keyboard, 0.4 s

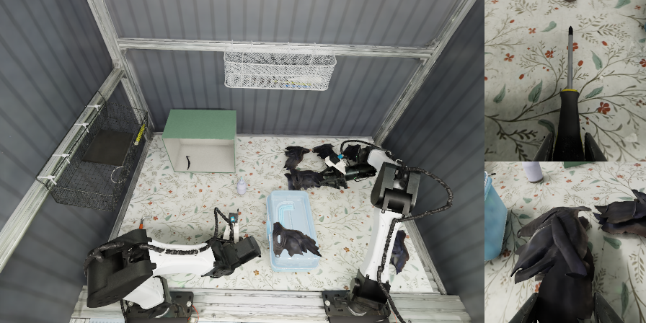R 346 822 567, -86 51 11, 19 12 97, 46. L -28 833 309, 7 74 66, 99 0 -11, 25. Camera 877, 1 78 62, 100 -1 0

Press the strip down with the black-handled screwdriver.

R> f10 w3 i1 x11 L> d4 f6 w1 l1 x6
